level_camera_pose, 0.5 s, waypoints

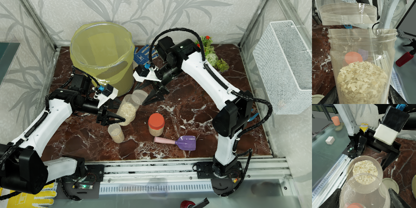R -48 600 349, -76 47 -45, -46 11 88, 66. L -121 670 312, 95 31 -9, 0 -30 -95, 64. Camera 887, 1 89 46, 100 -1 0
R488650337424547455454511588066 L470668328595531491500470405064

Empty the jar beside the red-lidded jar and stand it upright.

R505662340429560464458503591026 L470668328595531491500470405023
